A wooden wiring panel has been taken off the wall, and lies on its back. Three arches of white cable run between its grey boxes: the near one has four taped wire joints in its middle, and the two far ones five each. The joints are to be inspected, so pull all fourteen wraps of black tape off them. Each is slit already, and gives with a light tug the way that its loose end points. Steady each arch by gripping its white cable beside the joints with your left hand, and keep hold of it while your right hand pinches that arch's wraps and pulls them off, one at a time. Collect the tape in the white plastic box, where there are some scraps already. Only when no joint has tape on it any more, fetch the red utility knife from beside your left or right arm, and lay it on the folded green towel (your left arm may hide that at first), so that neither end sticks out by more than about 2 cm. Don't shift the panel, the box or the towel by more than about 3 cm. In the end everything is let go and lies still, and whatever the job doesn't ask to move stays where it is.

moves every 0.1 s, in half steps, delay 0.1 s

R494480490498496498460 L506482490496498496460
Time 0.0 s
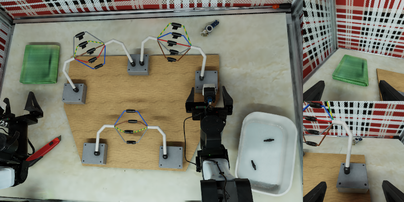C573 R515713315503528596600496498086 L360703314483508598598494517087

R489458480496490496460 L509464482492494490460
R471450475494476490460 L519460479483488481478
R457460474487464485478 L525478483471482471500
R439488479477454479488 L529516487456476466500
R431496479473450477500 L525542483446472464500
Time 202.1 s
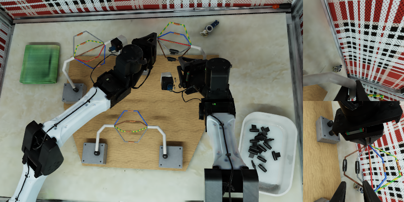C573 R495701334446543572519422560024 L476701360536535586512406533010

R485500527
R485498525
R487496525
R487494523
R489494519
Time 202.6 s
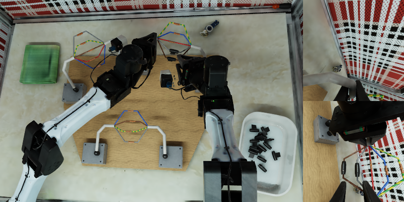C573 R494702336445542572519422560024 L476701360536535586512406533010

R489494517
R489494515
R489494515
R489494515
R491496512
R494498506
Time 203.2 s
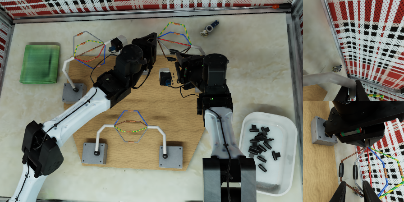C573 R493702337445542572519422560024 L476701360536535586512406533010

hold
hold
hold
R494508510
R489516519
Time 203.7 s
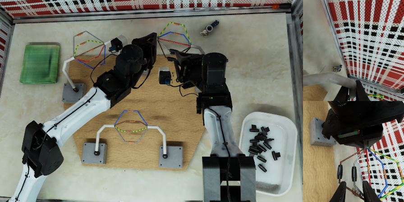C573 R492702338444541572520422560024 L476701360536535586512406533010

R487522527
R489524529
R495518530
R499512528
R501510530
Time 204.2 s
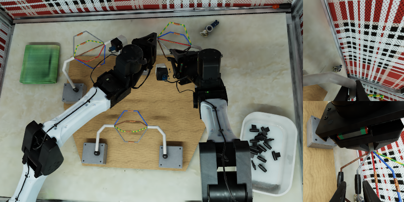C573 R489706343443541571520423561024 L476701360536535586512406533010

R503510530
R505508522502504498475
R507506512500504498475
R506504504500504498490
R506504504500504496491
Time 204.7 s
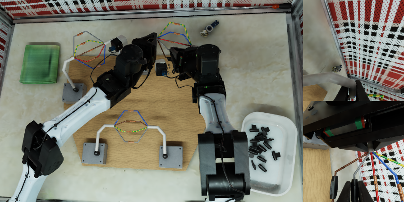C573 R489707347442540571520422560010 L476701360536535586512406533010

R506504504500504496491
R506502500502492506491
R506498498507478516491
R502496492509466526491
R498494490511458529491
R497490484511460527491
R499486482509464526491
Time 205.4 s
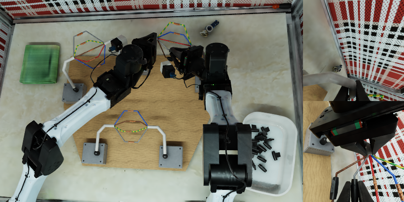C573 R488707346427529562519422560010 L476701360536535586512406533010

R503486482505478518491
R507488484502488510491
R511490485
R515490481
R515488477498500500491
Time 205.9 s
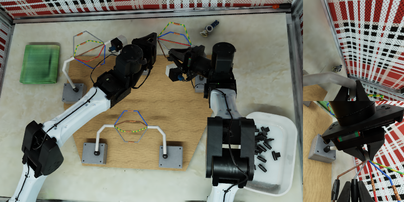C573 R488705344418521554519422559010 L476701360536535586512406533010

R515488477
R511488479
R507488482
R505492482
R507494482
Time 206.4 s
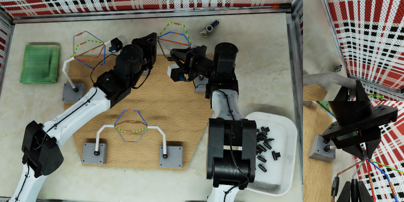C573 R489704343419521554520422559010 L476701360536535586512406533010

R505494482
R505494484
R502496490
R502500494
hold
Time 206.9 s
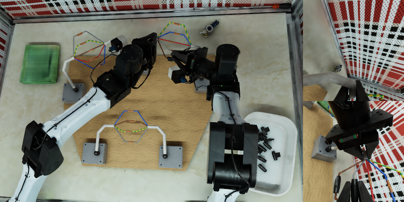C573 R490703341419521554519422560010 L476701360536535586512406533010

hold
hold
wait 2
R511492481498504498491
R522484463496506496491
R541482446492514490491
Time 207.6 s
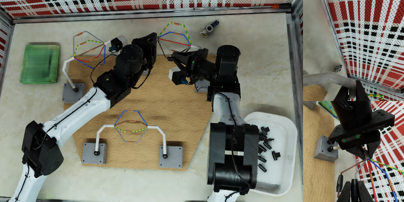C573 R491703339419522554519423561010 L476701360536535586512406533010

R555486443487520487491
R563504443481526483491
R567522443475528481491
R569532443473528481491
R571536443471528479491
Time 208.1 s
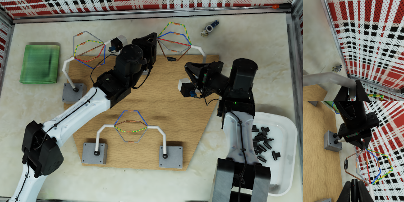C573 R502698327428531562522425562010 L476701360536535586512406533010

R571538443471528479491
R571538441471526479491
R571540439471526481491
R571542437471526481491
R569542437471526481491
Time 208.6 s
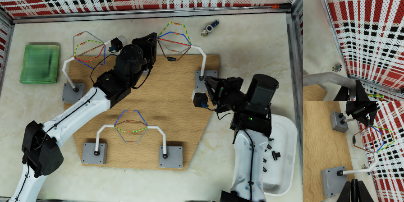C573 R516700316445547569525430567010 L476701360536535586512406533010

R569540435471524481491
R571538435471524481491
R569538435469524481491
R569542433469524481491
R567542433469524483491
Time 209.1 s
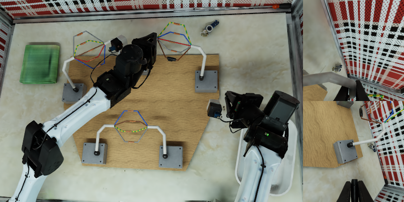C573 R531703304463561570529436571010 L476701360536535586512406533010

R569542431469524483491
R567546433469524483491
R565550433469522483491
R563552433469522483491
R561560437469522483491
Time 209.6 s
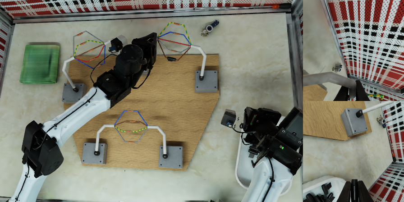C573 R545709292481574565536444575010 L476701360536535586512406533010

R559564441471522481491
R557568445471522483491
R558572451473520483491
R558572461475518483491
R551570470477514487491
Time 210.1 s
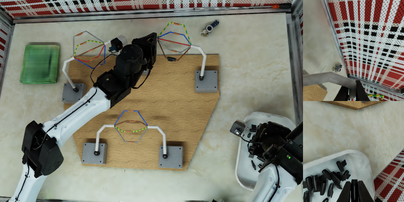C573 R555719282496584554542452577010 L476701360536535586512406533010

R543562476479512489491
R537550482484510491491
R533544486486510491491
R524534489490506492516
R516528493492504496516
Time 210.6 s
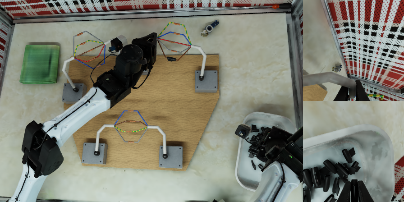C573 R561728278504588547545457578011 L476701360536535586512406533010

R510520494494502498513
R508518496494502498500
R498494496494500500500
R488472497496498502500
R463440516502490506500
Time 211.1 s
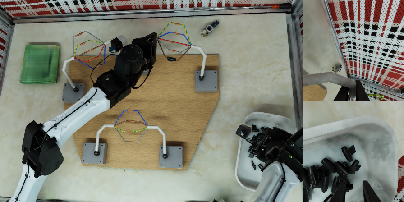C573 R561729277505589546545457578024 L476701360536535586512406533010

R446410537510484510500
R421406558517476515500
R405416565517474523500
R403444559513478527500
R410460554511482525500
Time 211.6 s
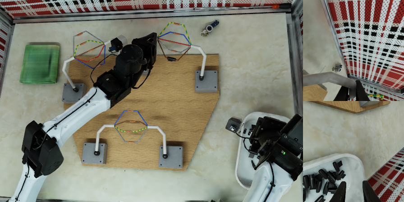C573 R550713286496584555534450579024 L476701360536535586512406533010

R420468552511486524500
R423468556513488521500
R427464562517488519500
R429464567519488517500
R429466569521488517500
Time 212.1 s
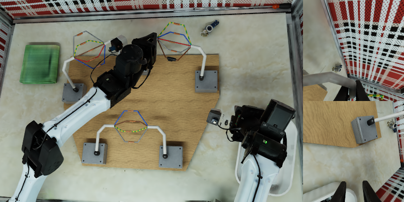C573 R533709295478579558530449581024 L476701360536535586512406533010

R429468571521488517500
R429472573519488519500
R429478573517488519500
R427478576519488519500
R427474576521488517500
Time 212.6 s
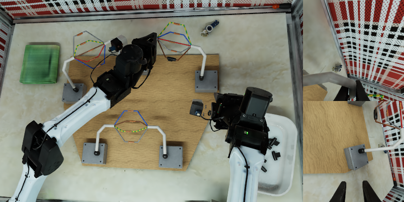C573 R519706305465570562526443578024 L476701360536535586512406533010

R428472578521486517500
R428472578521486517500
R428472580521486519500
R426472582523486519500
R426474584525486519500
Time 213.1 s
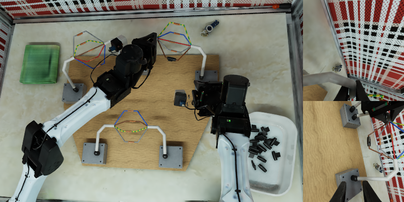C573 R504705315452561564523439575024 L476701360536535586512406533010

R432474579525486517500
R449474566521490515500
R461478562519492513500
R469486558515494511500
R468494554512494509500
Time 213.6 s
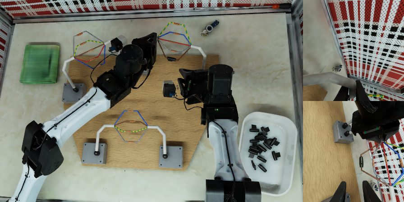C573 R494705325443550565522433571024 L476701360536535586512406533010

R474496543508496508500
R480496539508498506500
R484496537506498506500
R486500535506500504500
R486502533
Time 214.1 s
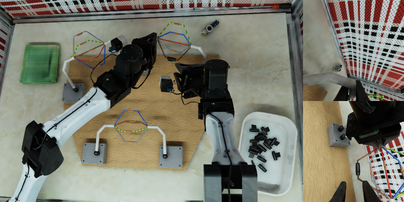C573 R492706330441547565522431569024 L476701360536535586512406533010

R485504531
R488504533
R489502531
R491500528
R493498524
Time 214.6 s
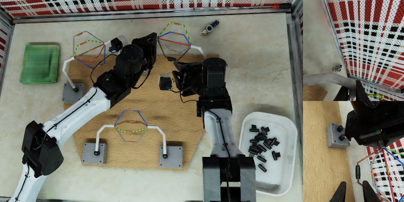C573 R490708332440546565522431569024 L476701360536535586512406533010

R493498522
R493500520
R493500520
R495500516
R501498512
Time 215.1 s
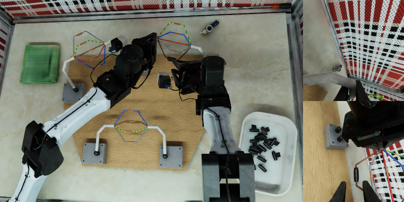C573 R489708334439545565522431569024 L476701360536535586512406533010

R502498506
R502500504
hold
hold
hold
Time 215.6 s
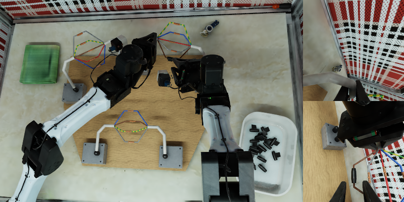C573 R490707335440545566523430568024 L476701360536535586512406533010

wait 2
R496510508
R491522516
R489528523
R489526527
R491518526
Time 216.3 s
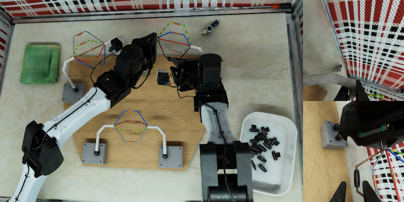C573 R488711337440546565523431569024 L476701360536535586512406533010

R493510526
R493508524
R493510526
R497506518500500502475
R500506510500500500475
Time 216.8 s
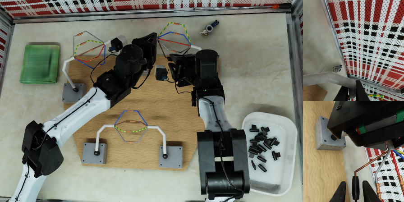C573 R486714342439545565522430568017 L476701360536535586512406533010

R506508504498502500491
R504508502498502500491
R506508504498502500491
R504504500502490510491
R504502496507478522491
R502498494509472526491
R502498494509474526491
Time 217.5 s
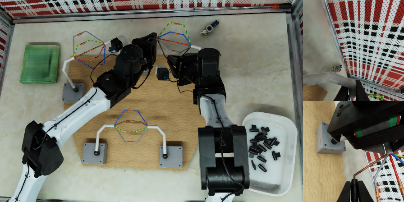C573 R485713342432539562522430568010 L476701360536535586512406533010

R504496490505480520491
R506494490503484518491
R513488479503484518491
R521480469503482520491
R519482471501486514491
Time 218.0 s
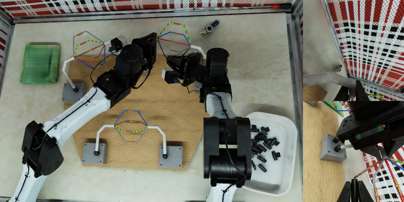C573 R486712341420527554522430568010 L476701360536535586512406533010

R509486476500490510491
R499496478498492506491
R495498480498494504491
R495500480498494504491
R495502480496494504491
